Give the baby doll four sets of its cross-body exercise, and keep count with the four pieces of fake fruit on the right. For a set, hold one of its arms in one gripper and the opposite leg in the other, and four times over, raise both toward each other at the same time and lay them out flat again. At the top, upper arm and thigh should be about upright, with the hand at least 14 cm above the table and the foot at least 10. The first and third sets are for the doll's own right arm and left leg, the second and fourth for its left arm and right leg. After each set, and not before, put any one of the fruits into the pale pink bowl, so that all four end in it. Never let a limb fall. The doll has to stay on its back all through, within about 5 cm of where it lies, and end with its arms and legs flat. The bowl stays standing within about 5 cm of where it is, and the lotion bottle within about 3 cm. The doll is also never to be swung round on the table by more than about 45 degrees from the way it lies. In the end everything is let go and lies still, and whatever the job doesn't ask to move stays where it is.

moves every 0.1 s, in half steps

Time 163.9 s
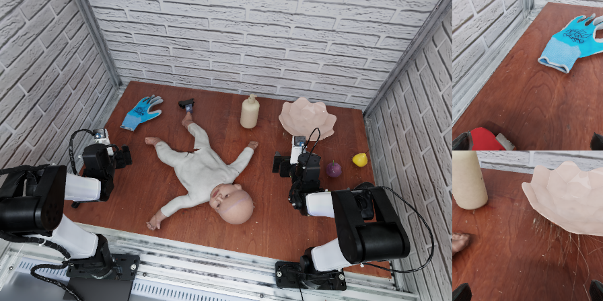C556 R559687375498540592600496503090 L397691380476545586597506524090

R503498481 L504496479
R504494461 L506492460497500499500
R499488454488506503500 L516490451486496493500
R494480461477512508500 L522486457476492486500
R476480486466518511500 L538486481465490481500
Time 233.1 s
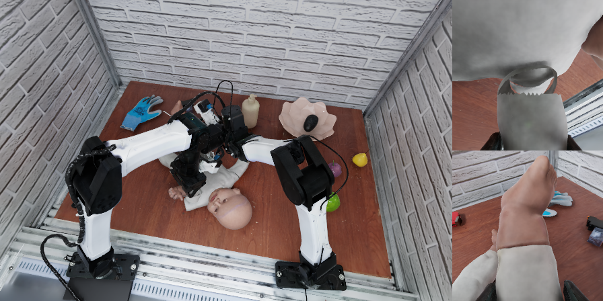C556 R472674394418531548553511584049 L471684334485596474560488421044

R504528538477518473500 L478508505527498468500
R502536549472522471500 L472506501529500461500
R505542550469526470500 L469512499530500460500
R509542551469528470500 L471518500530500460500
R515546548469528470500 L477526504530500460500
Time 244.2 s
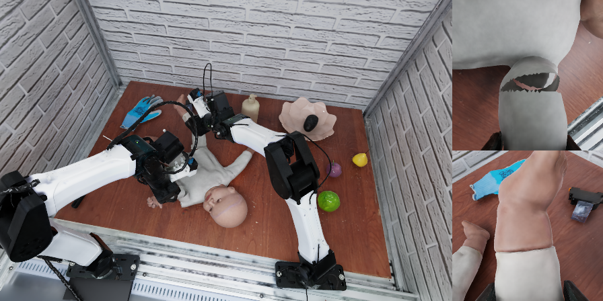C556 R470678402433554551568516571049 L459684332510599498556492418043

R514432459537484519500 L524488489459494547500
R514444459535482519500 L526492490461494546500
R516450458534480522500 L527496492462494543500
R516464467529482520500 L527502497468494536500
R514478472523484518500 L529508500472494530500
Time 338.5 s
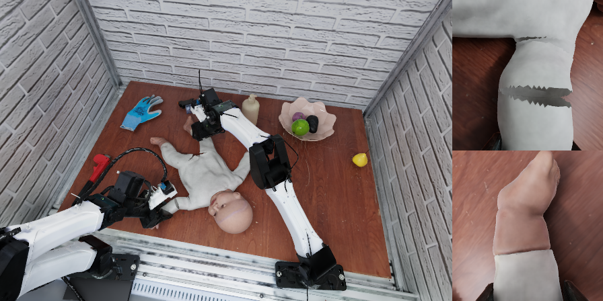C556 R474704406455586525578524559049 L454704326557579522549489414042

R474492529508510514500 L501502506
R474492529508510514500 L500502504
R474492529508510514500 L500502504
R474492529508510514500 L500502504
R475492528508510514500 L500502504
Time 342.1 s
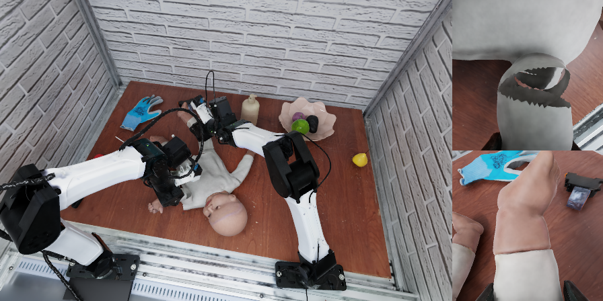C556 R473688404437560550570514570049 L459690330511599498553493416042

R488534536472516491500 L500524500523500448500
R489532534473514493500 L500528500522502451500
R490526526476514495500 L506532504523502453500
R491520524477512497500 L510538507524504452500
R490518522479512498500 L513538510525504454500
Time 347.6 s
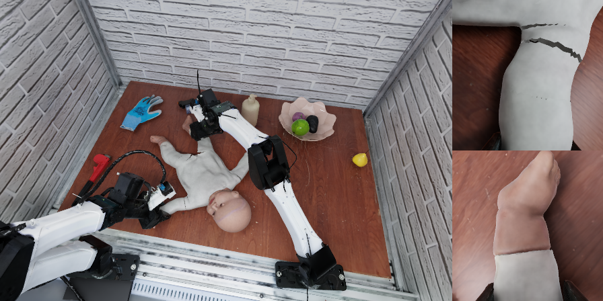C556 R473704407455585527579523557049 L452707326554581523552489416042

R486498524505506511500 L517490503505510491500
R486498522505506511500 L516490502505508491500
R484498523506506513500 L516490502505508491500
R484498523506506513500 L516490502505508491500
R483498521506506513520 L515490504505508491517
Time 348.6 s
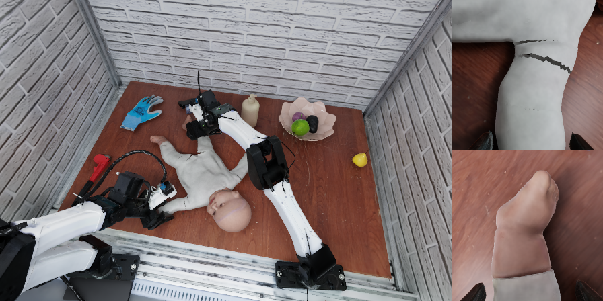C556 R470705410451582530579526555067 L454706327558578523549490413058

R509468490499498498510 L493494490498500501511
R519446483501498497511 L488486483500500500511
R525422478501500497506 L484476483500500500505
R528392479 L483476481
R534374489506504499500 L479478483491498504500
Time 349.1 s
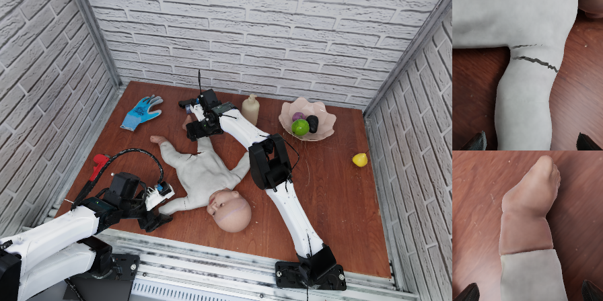C556 R472701407452583529579527555078 L453702325559577524548491412069

R541372495506510499500 L481474487492498506500
R563394494505516496500 L484464494495498504500
R577416492504522494500 L484462494
R590440486502524490500 L482464493
R594446489507526492500 L481466491495498502500
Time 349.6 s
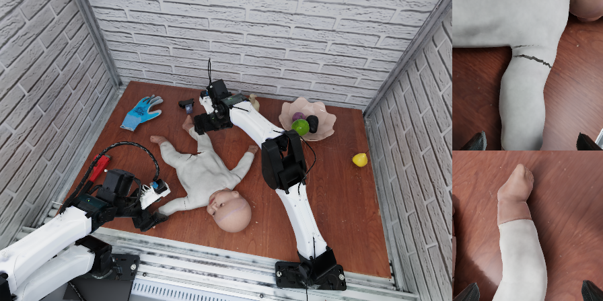C556 R483690404457584531584526547078 L451696324558578524548491413069

R592446494512528492500 L482464493495496502500
R591444499515528495500 L482464493495492502500
R588442505518528496500 L480462496495488502500
R589446504518528496500 L481462497495484504500
R589448504517528494500 L479464503495480504500
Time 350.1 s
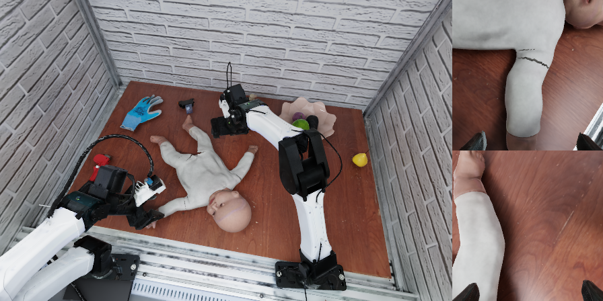C556 R500689399465586538591522534078 L449689324558578526551491414069

R589452502516528493500 L476466506495478504500
R590454499516526493500 L473468514494476507500
R591456497515526493500 L471468519494474507500
R593458498515528493500 L471468524496474506500
R591458499515528493500 L471470524497472508500
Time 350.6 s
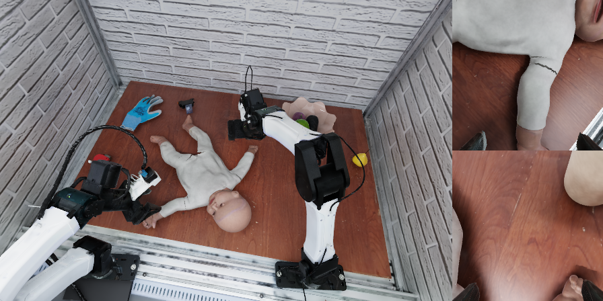C556 R516688396474586544596519520078 L447683326555578531559491419069

R592460496514528492500 L470474526497472508505
R592462494514526492500 L471474528497472508505
R592462494514526492500 L470476531496472506505
R593462493514526492500 L468476532496474506500
R593464493513528490500 L468478532498474505500
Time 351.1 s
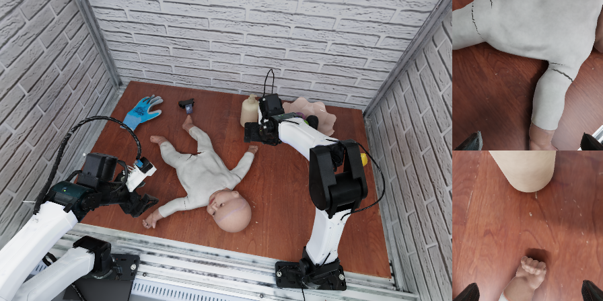C556 R532688393484586549599515506078 L444679331549579536568491427075

R593464493513528490500 L469476534499474507500
R593466491513528490500 L470478531499474507505
R594466491513526490500 L471474533501474506505
R594468491513526490505 L469474534501472506505
R594466491512526488505 L469476534499472507500
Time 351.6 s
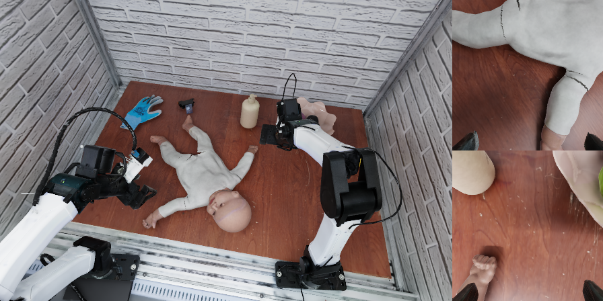C556 R547688391494585552599512492080 L441676336544580540574492434081

R594468489510528489500 L467476534499472507500
R593468487510528489500 L467476534501472506500
R595470486510528489500 L466476533501472506500
R595470486510526489500 L466476533501472506500
R595470486510526487500 L467474534500472504506
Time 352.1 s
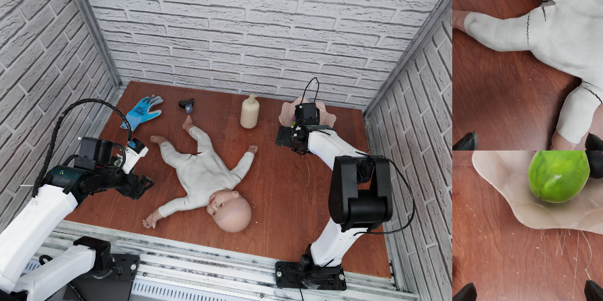C556 R565688388506584554596509475082 L438673342537581544582493443083

R595470486510526487500 L467474534500472504506
R594470484510526487500 L467474534501472506505
R593470483510526487500 L466474533501472506500
R593470483510526487500 L466474533501472506500
R593470483509526485500 L465474533501472506500
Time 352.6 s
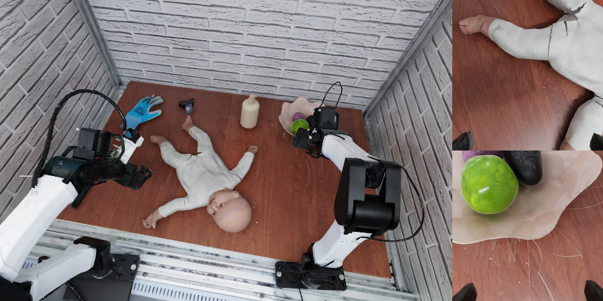C556 R580688385516583553592507462082 L435670347532582548587494452089

R593470483509526485500 L465476533501472506500
R595470482507526486500 L465476533501470506500
R595470482507526486500 L466476531501470506500
R594470480507526486500 L464474532501470506500
R592472481507526486500 L464472532501472506500
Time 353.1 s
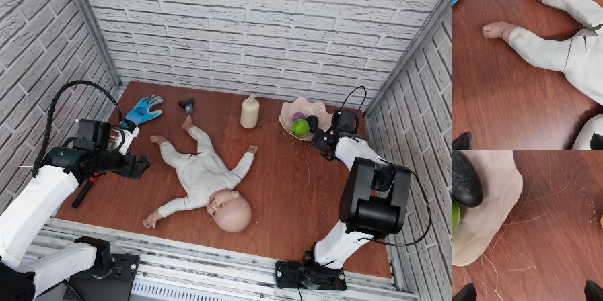C556 R598688382528581551584505447082 L432667353524582551593496463089

R592474481507524486500 L464474532501472506500
R593478478504526485500 L464474532501470506500
R593482478504526485500 L465474529501470506500
R565484484501518487500 L468480521500476504500
R560488486501516488500 L469480518500476504500
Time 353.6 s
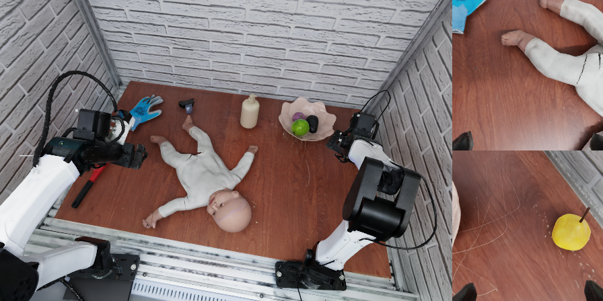C556 R612686378537579549576504436082 L429664359518583553596497472089

R557490490500516489500 L471482518500478504500
R563488489501518488500 L471480519501478506500
R553484492501514488500 L473482514501480506500
R547478497501512488500 L474484511501482506500
R541474499503510488500 L475486509500484504500
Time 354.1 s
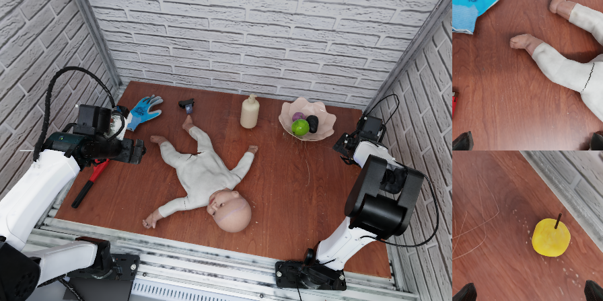C556 R619688376541579546572503431082 L428662361515583554597498477089

R543476498501512488500 L476486511500484504500
R543476498501512488500 L476484511500484504500
R541476499501510488500 L476484511500484504500
R539476498502510490500 L476484511500484504500
R539476498502510490500 L475486509501484506500
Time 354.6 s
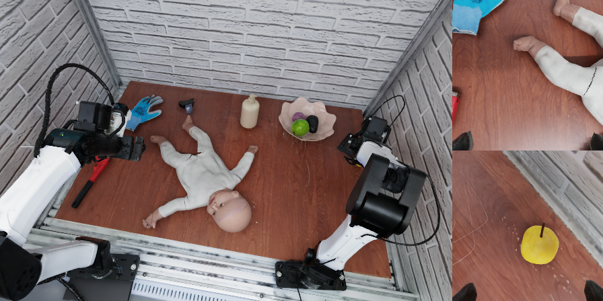C556 R623688375544578544569502428082 L427662363513583554598498480089

R537476499501510488500 L477486508501484506500
R529476500502508490500 L478488505500486504500
R525476502502506490500 L480488505502488504500
R522476501502506490500 L482488504502490504500
R521476502502506490500 L481490502502490504500
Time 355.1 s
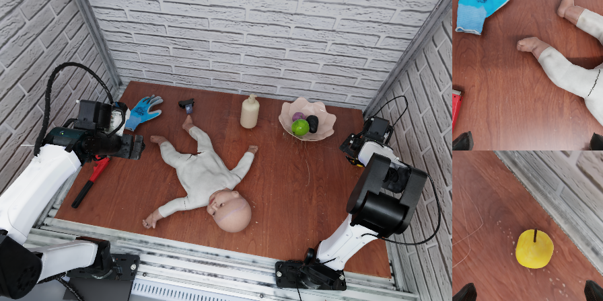C556 R625688375545578544568502427082 L426661363511583554598498483089

R521476502500506491500 L484490503502490504500
R520478500500506491500 L487492501501492502500
R518480501500504491500 L492496501
R512490497499504494500 L496498500
R505494498
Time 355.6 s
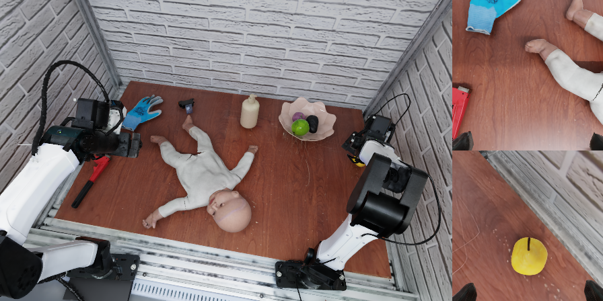C556 R627686375549576543567500425082 L424660363508583555599500487089

R502494499
R500496500
R498496501
R498496501
R498496501
R498496501
R498496501
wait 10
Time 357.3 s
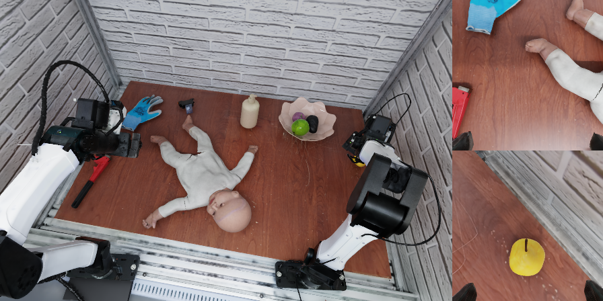C556 R627685375550575543566499425082 L424660363508583555599500487089

hold
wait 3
R508518512
R517534523
R520556526
R523580522
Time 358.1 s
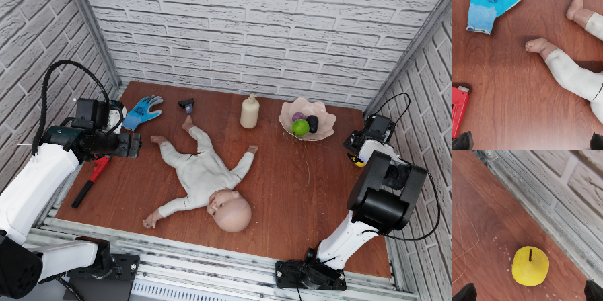C556 R629688378550574544566500425082 L424660363508583555599500487089

R522586514
R520578511
R517570508
R507556501
R505556498495500504500
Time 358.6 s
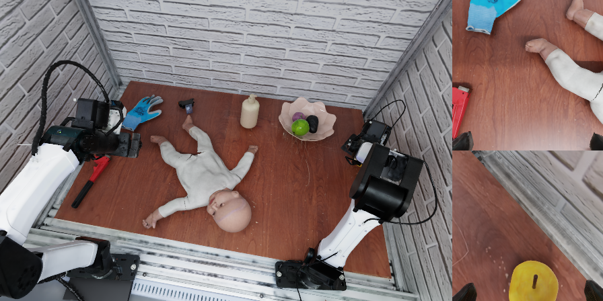C556 R632696381551574545566500425082 L424660363508583555599500487089

R504554494495500504500
R503560492494500505500
R504562489492500506500
R502562490492500506500
R501562488492500506500
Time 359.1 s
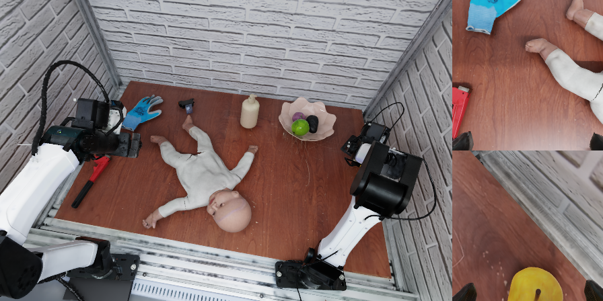C556 R633699382551573546567500425082 L424660363508583555599500487089

R502560490494500505500
R501552488494500505500
R499548487494500505500
R498544486492500506500
R495544485492500506500
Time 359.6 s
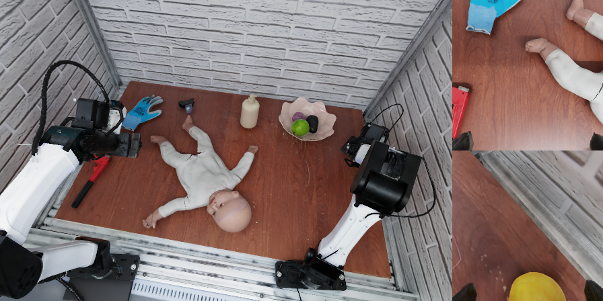C556 R634701383551573546567501426082 L424660363508583555599500487089

R497546484492500506500
R497546484492502506500
R497540484492502506500
R496524491495500504500
R498508496
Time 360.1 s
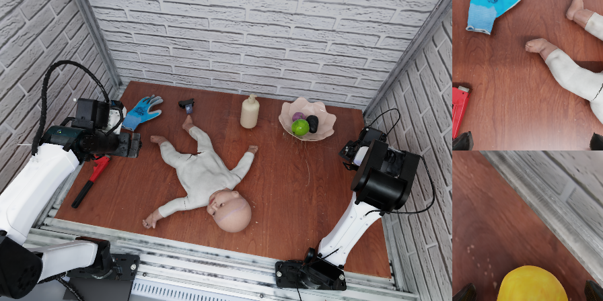C556 R633706381549576544567500426082 L424660363508583555599500487089

hold
hold
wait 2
R500498500500500500494
R500498500500502500494
R500498500500500500488
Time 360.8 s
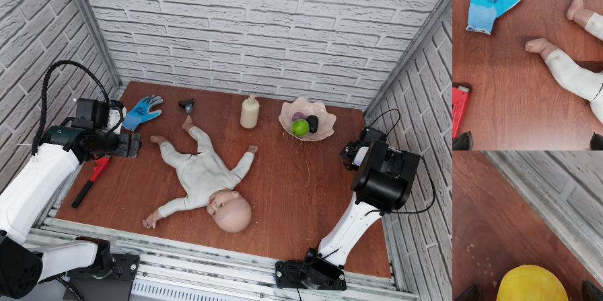C556 R633706381549576544567500426075 L424660363508583555599500487089

R500498500500500500488
R500498500499500498488
R500498500500500500488
R500498500500500500488
R500498500500500500488
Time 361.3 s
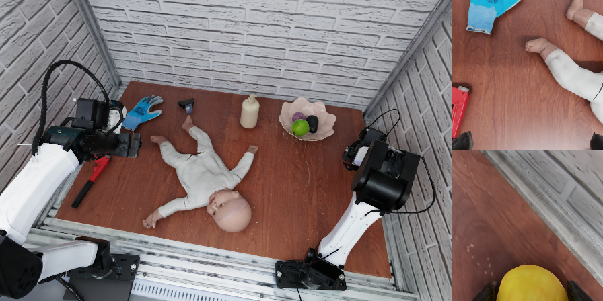C556 R633706381549576544567500426052 L424660363508583555599500487089

R500498500500500500488
R500500500500500500488
R500500500500502500488
R500498500500500500488
R500498500499500498494
